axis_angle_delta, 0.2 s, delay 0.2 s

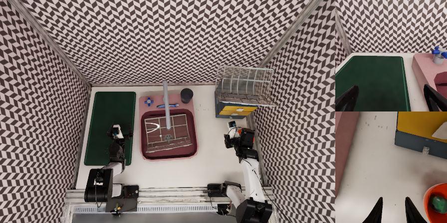R 307 -330 127, 56 11 -82, 21 -98 1, 30. L 379 307 138, 99 4 -11, 4 -100 0, 93. Camera 89 27 1150, 35 0 -94, -1 -100 0

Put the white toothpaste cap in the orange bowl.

right position: 0.9 5.5 0.3; rotation: 0.08 -0.11 0.99 15.9; gripper: 2.9
